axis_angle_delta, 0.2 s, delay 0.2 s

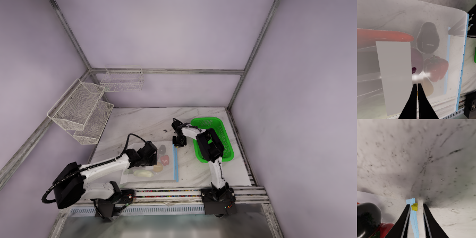R 329 -62 16, -2 20 -98, 0 -98 -20, 24. L 194 91 81, 29 -27 -92, 0 -96 28, 0. Camera -122 -47 911, 63 -3 -78, -2 -100 2

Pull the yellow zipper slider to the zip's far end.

right position: 0.1 0.0 0.4; rotation: 0.89 -0.27 0.37 0.6; gripper: 2.4
left position: -0.4 0.4 0.0; rotation: 0.72 0.69 0.00 1.4
